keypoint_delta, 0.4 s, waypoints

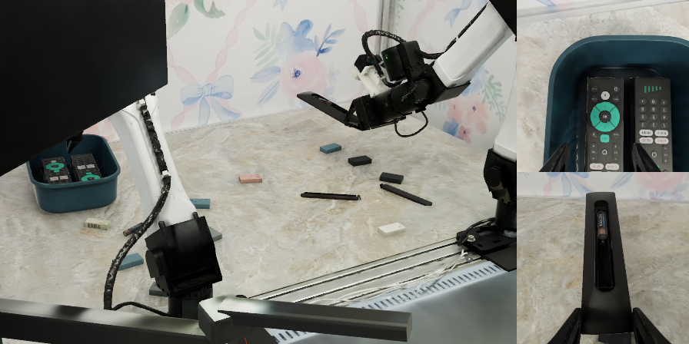R 214 537 1510, -49 52 70, 82 1 57, 43. L -387 552 1364, -20 86 47, 93 2 36, 50. Camera 639, 1 40 92, 100 -1 0

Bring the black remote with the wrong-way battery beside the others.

R492487445479489475447487479 L504477494490495507498493510
